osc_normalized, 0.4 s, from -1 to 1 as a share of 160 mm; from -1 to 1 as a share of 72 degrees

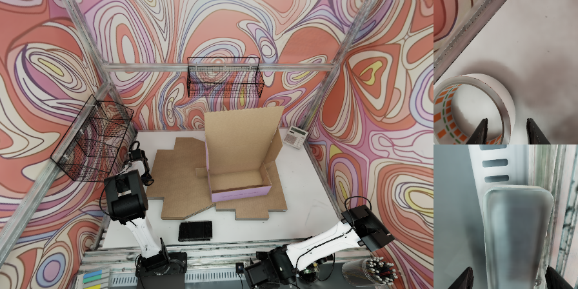R -53 -95 32, 0 2 -100, 99 -11 0, 70. L 362 474 32, 11 43 -90, 70 -68 -24, 37. Camera -104 102 887, 64 -6 -77, -7 -100 1

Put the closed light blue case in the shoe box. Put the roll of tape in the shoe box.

[0.011, -0.047, -0.038, -0.025, -0.004, 0.004, 0.50, -0.027, 0.005, -0.034, -0.006, 0.013, 0.006, 0.85]
